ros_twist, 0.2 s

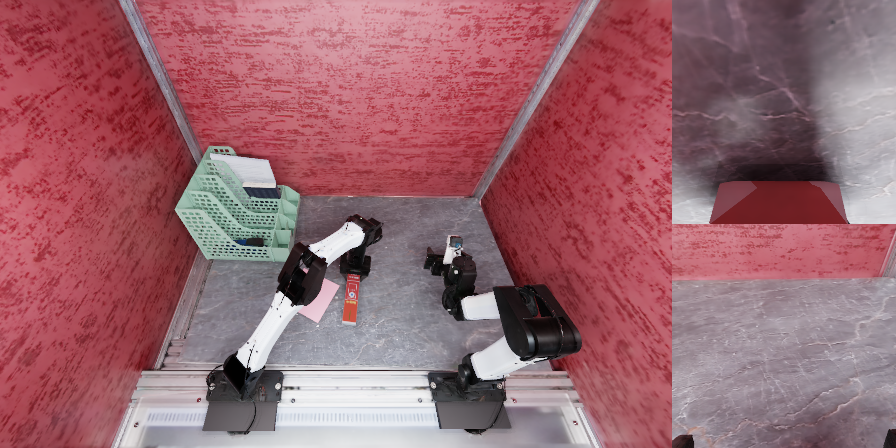R 390 -314 110, 95 -12 -29, -11 -99 5, 88. L 335 -7 22, -18 1 -98, -13 -99 1, 44. Camera -122 68 890, 63 -1 -78, 0 -100 1

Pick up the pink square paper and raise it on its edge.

right_twist: {linear: {x: 0.000, y: 0.000, z: 0.000}, angular: {x: 0.00, y: 0.00, z: 0.00}}
right_gripper: {position: 0.088}
left_twist: {linear: {x: 0.039, y: 0.029, z: 0.158}, angular: {x: 0.17, y: -0.31, z: -0.62}}
left_gripper: {position: 0.000}
